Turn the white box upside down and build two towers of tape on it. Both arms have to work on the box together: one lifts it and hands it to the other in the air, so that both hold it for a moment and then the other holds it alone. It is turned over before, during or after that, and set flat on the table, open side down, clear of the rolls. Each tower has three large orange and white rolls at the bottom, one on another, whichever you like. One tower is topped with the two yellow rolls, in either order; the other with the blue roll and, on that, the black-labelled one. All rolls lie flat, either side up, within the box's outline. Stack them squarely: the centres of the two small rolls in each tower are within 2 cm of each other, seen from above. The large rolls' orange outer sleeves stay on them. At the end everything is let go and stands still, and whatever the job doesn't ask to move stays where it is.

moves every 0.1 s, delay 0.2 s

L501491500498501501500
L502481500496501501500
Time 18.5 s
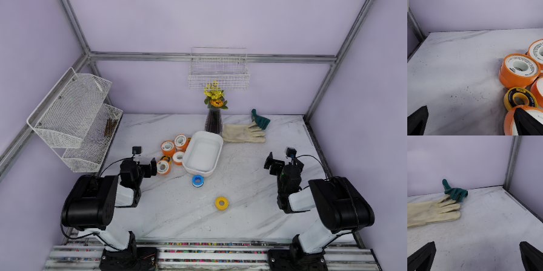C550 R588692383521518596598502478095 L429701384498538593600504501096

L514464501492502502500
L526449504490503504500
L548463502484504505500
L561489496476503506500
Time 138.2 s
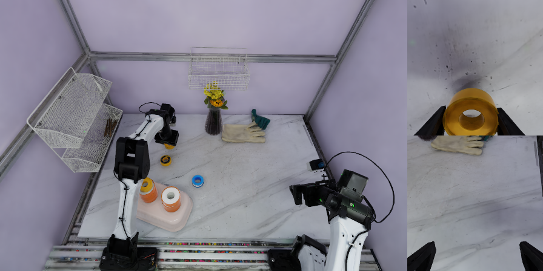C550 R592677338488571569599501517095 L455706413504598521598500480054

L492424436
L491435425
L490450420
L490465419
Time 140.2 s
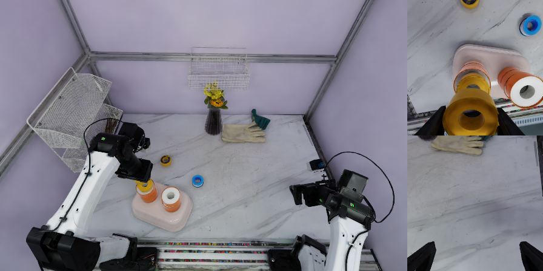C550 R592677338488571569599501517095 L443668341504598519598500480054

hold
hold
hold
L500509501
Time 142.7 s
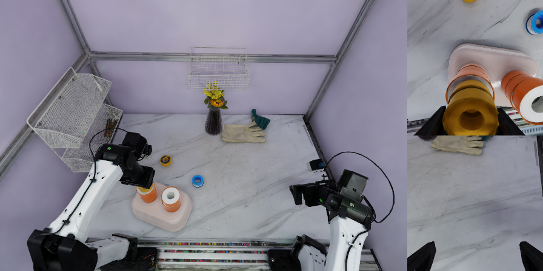C550 R592677338488571569599501517095 L443677341504598520598500480054

L500500500500500500531
L500500500500500500520
hold
hold
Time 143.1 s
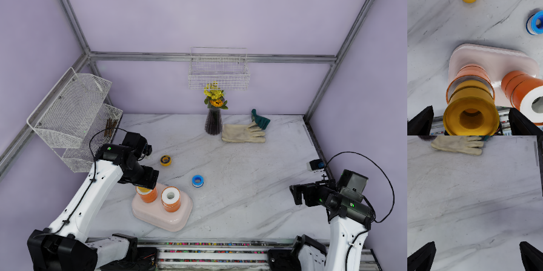C550 R592677338488571569599501517095 L443677341504598520598500480084

hold
L500490500
L500479500
L508459504
L515446507
L537460516
L553481520494498501500
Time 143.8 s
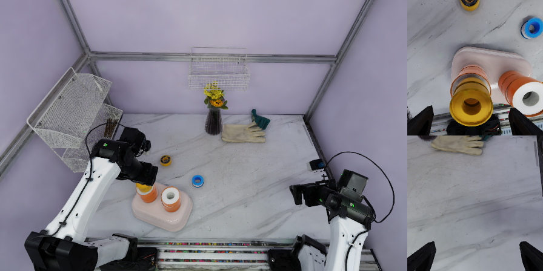C550 R592677338488571569599501517095 L447663345505597525598500478084

L564499524493497501500
L566504529494494501500
L564507532498493501500
L564510534499493501500
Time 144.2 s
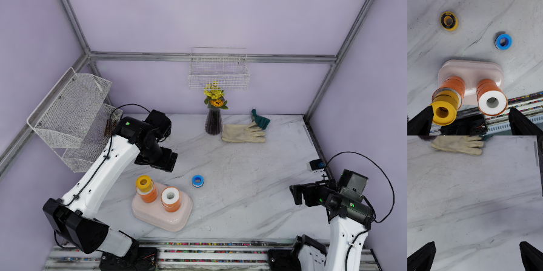C550 R592677338488571569599501517095 L469661353506598520597500474084

L553532529499493501500
L542551525500494501500
L525570516500494501500
L518578514501495500500
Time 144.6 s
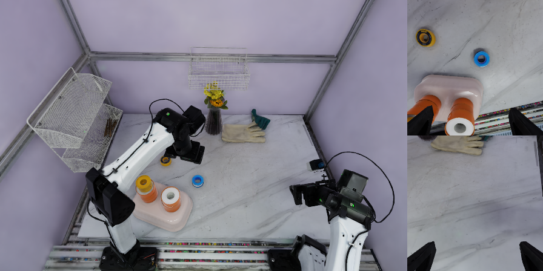C550 R592677338488571569599501517095 L485669360505598519597500476084

L517579515502497499495
L518576518504498498495
L519563519505498497500
L517552516505499497500
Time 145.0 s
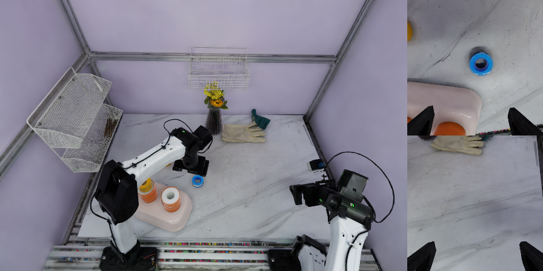C550 R592677338488571569599501517095 L487694360501599516598502479080

L513530514505499497500
L509515511504499498500
L506507508
L503507504
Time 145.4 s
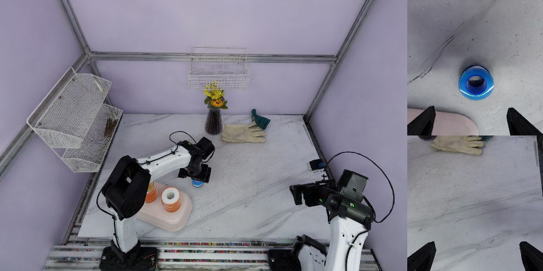C550 R592677338488571569599501517095 L491706363504598520598500479080

L501507501
L500508500
L500507500
L500505500
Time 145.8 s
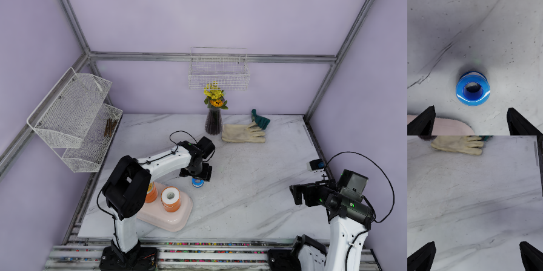C550 R592677338488571569599501517095 L491706364505598521598500480080

hold
hold
L501498500
L501498500
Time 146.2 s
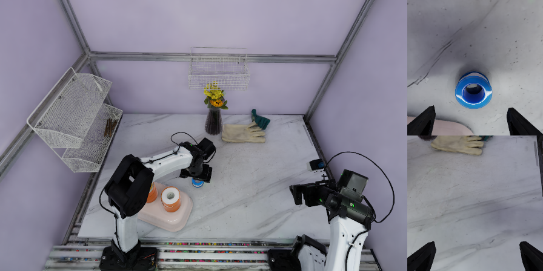C550 R592677338488571569599501517095 L491708363503598520598501480080

L501498500
L501498501
L500498501
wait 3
L501509501
L501519502
L501528503
L500535502
L498532500
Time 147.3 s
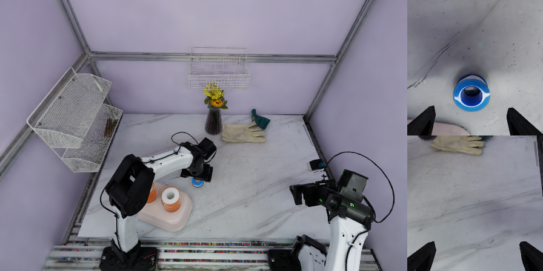C550 R592677338488571569599501517095 L492711364504598520598500480080

L499526501
L499516501
L499510501
L498508499
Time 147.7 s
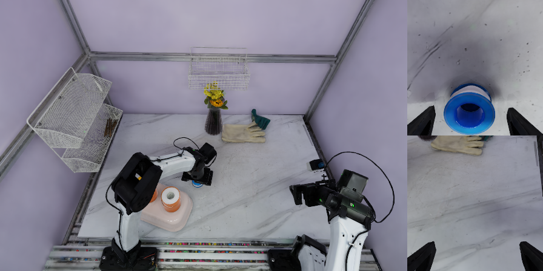C550 R592677338488571569599501517095 L493717365503598520598501480080

L497508497
L496508497
L496507497
L498505498
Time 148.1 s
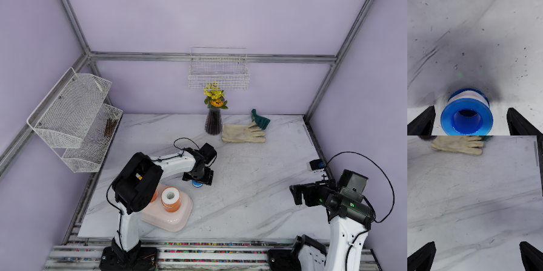C550 R592677338488571569599501517095 L493718365504598521598500480079

L499502499
hold
hold
hold
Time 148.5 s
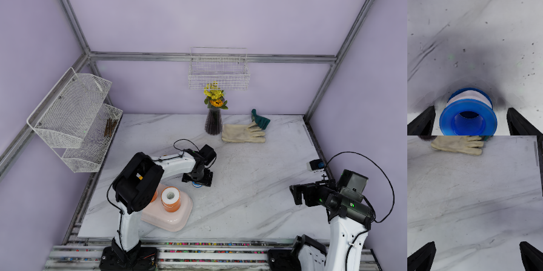C550 R592677338488571569599501517095 L492719364503598520598501480079

L500500500500500500462
L500500500500500500462
L500500500500500500481
L500500499500500500489
L500500499500500500489
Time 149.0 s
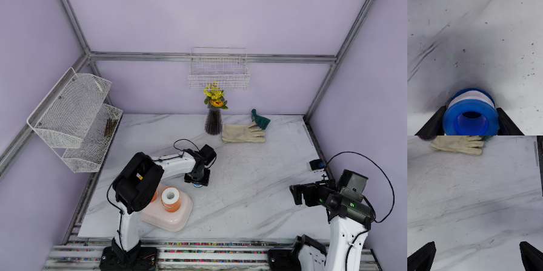C550 R592677338488571569599501517095 L492719364503598520598501480053

L500500500500500500489
L500490500
L500480500
L499459499
L500438500
L497418495
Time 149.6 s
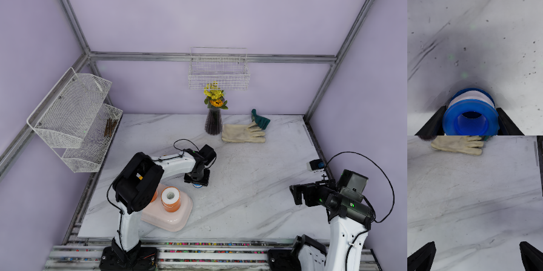C550 R592677338488571569599501517095 L492718364502598518598502480053

L493406489503500497490
L481409473
L471418460
L461435446
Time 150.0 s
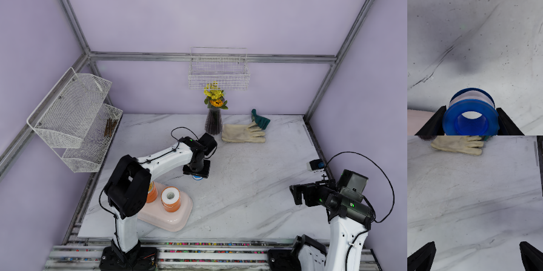C550 R592677338488571569599501517095 L492695364505597522598499480053

L457445439498499502490
L456460435
L455473433
L460484444498498502490
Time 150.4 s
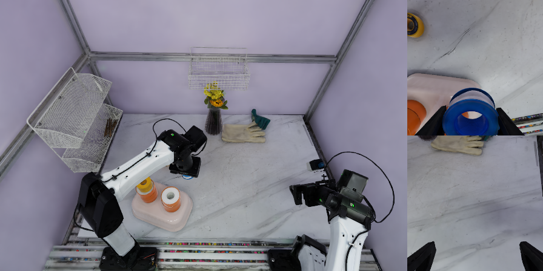C550 R592677338488571569599501517095 L480676349506597522598499479053

L467489456
L481493475
L489496486
L495496494
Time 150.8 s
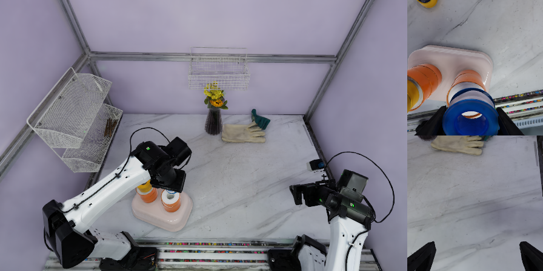C550 R592677338488571569599501517095 L469673334504598520598500479053

L497496496
L497495497
L497495497
L498495497
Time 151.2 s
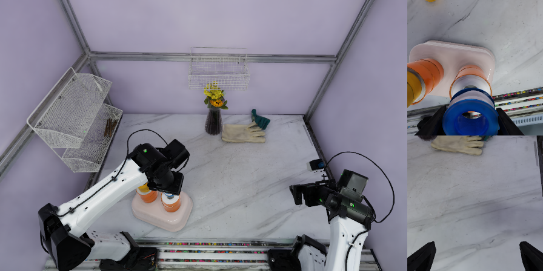C550 R592677338488571569599501517095 L469673333503598520598501480053

L498496498
L499497499
hold
hold
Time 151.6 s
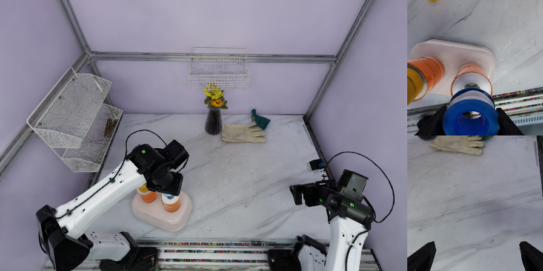C550 R592677338488571569599501517095 L468672332503598521598501481053

hold
L500507500
L499514500
L498518499
L500512502
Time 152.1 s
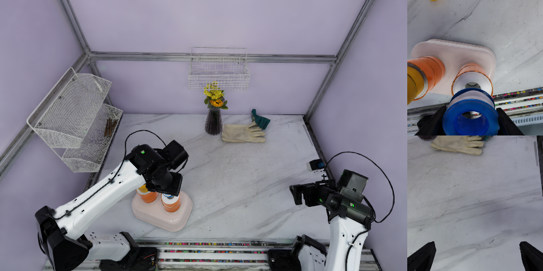C550 R592677338488571569599501517095 L467674331502598520598501481053

L502509504
L503508504
L503510503
L502510503
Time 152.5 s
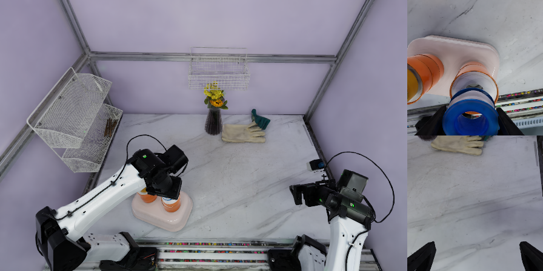C550 R592677338488571569599501517095 L467678331502598519598502481053

L503509504
L502509503
L502507503
L502504503
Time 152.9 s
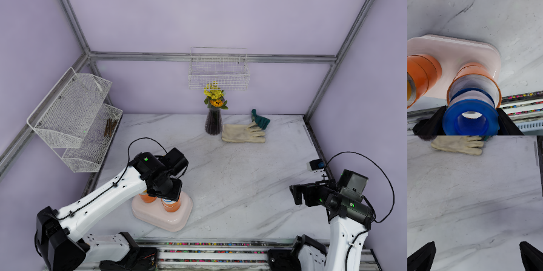C550 R592677338488571569599501517095 L467681331502598519598502481053

L502502503
L502501503
L502501502
L501501502
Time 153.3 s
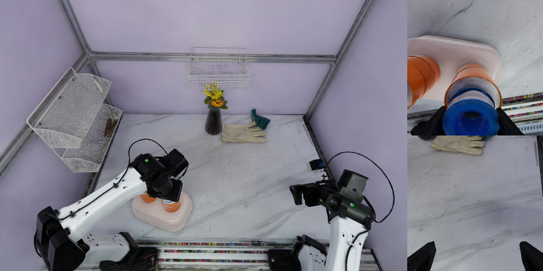C550 R592677338488571569599501517095 L467681331503598520598501481053

hold
hold
hold
hold
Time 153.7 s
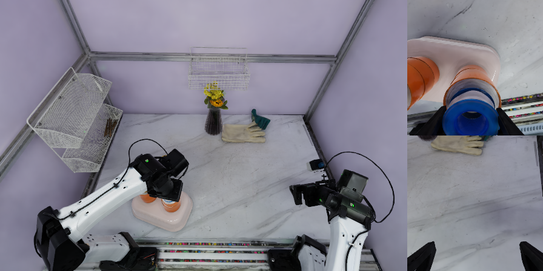C550 R592677338488571569599501517095 L468682331503598520598501481053

hold
hold
hold
L500500499499501500530
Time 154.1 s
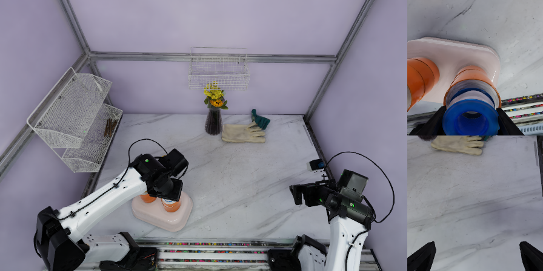C550 R592677338488571569599501517095 L468682332503598521598501481053

L500500499499501500530
L500500499499500500520
hold
hold
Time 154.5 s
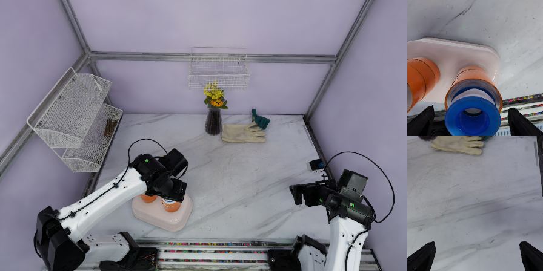C550 R592677338488571569599501517095 L467682332503598521598501480082

hold
L501489499
L501478499
L499459509500501499500
L496447518500502500500
L487461540498504501500
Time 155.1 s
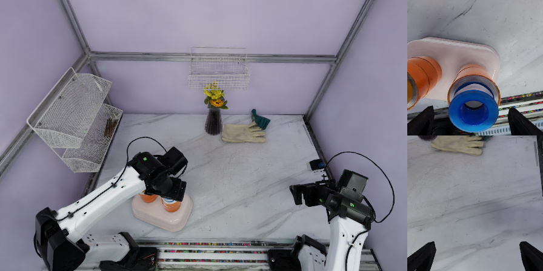C550 R592677338488571569599501517095 L468675332505598521598500480082

L480481555497507503500
L475500566495510503500
L479504572496513502500
L483502576499515500500
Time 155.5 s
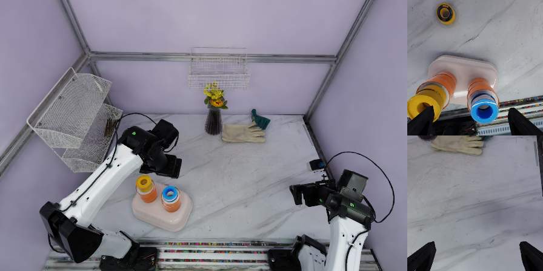C550 R592677338488571569599501517095 L461665350503598521599500483082

L484500577501515499500
L485515572500515499500
L486530567500514499500
L492555548499513499500
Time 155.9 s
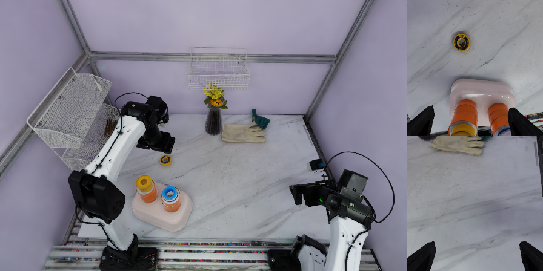C550 R592677338488571569599501517095 L454666376505598521597501475082

L497569537500512499500
L502576527502511498500
L503578527504510498500
L503567527505508498500
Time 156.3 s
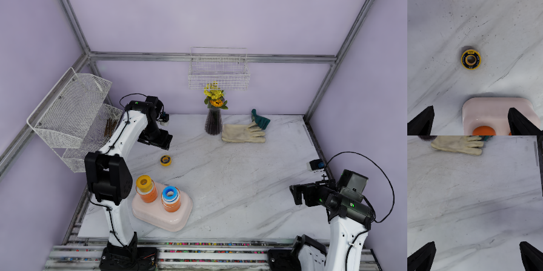C550 R592677338488571569599501517095 L450686386505599515594500465082

L503554526506507498500
L504531523507505497500
L505515517506503497500
L505507512504502498500
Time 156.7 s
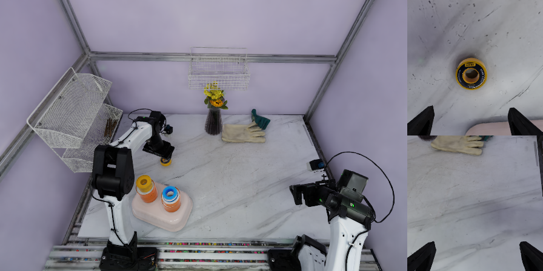C550 R592677338488571569599501517095 L450704389507599515591500459082

L504506508
L503507504
L503507503
L503507502
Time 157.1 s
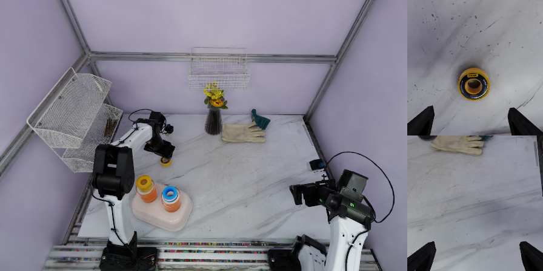C550 R592677338488571569599501517095 L450704392508598519591501458082

L502507501
L502504500
hold
hold
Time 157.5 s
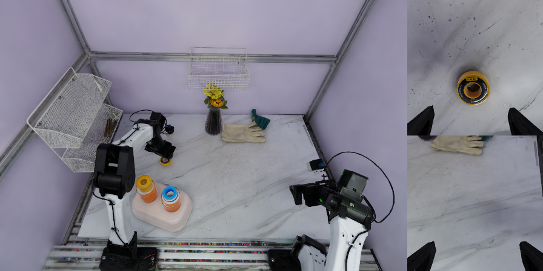C550 R592677338488571569599501517095 L450706393509598518591500458082

hold
L500510500
L501521500
L501530500
L501534502
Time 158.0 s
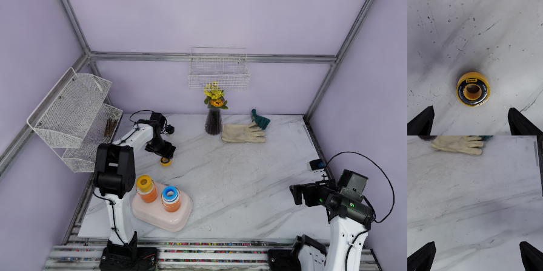C550 R592677338488571569599501517095 L451709392509598518591500458082

L501528505
L501520507
L501510506
L501504504
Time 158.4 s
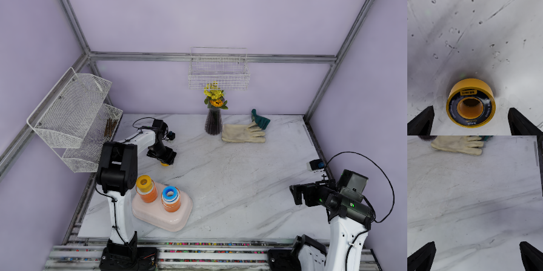C550 R592677338488571569599501517095 L451718392509598517591499458082

L500501502
hold
hold
L500502499
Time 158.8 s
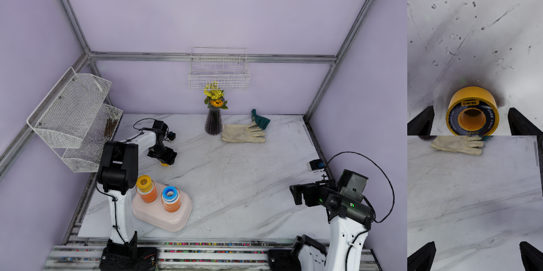C550 R592677338488571569599501517095 L451718393509598519591500458082

L500502499
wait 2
L500501499499499501461
L500501499499500500461
L499501499499499500480
L499500499499499500490
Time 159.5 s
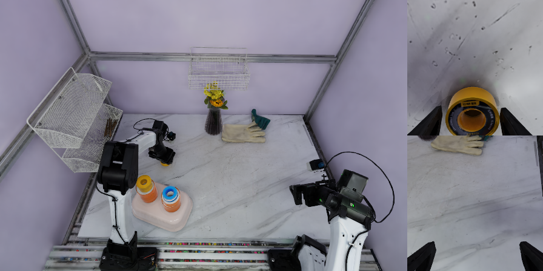C550 R592677338488571569599501517095 L451719393509598519591500458054

L500500499499500500490
L500500499499500501490
L500489499
L499478500
L500454499
L501433499
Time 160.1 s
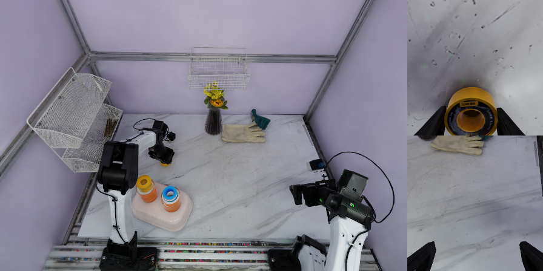C550 R592677338488571569599501517095 L451717392508598516591499458054

L505416487503500500490
L508404474504500500490
L513406453504500500490
L515414440
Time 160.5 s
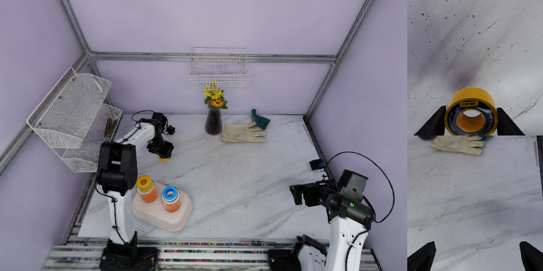C550 R592677338488571569599501517095 L452701391509598516591499458054

L517435425
L516454416
L516467412
L516471414
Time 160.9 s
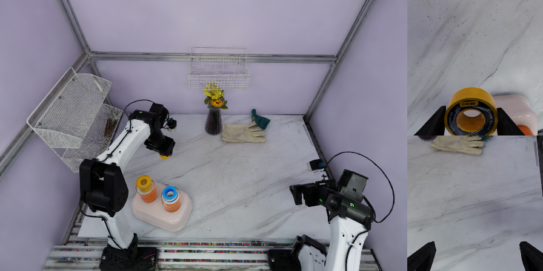C550 R592677338488571569599501517095 L459679372510598519590499456054

L515471420501497501490
L514472422502496500490
L508477436502495501490
L503483449501494501490
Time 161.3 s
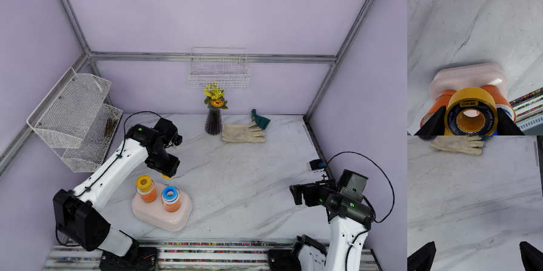C550 R592677338488571569599501517095 L468669342511598517588498452054

L496490472501493502490
L492495487501493502490
L491497496502495501490
L492496498503497501490
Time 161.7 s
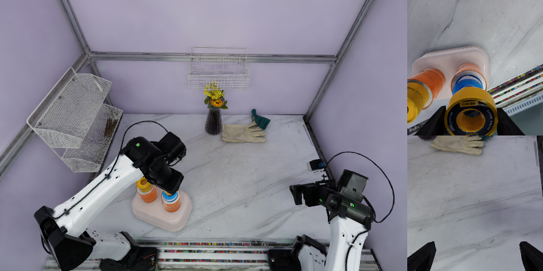C550 R592677338488571569599501517095 L470667332510598516589498455054

L494496499504498500490
L494495499504498500490
L495495499503499500490
L497496500
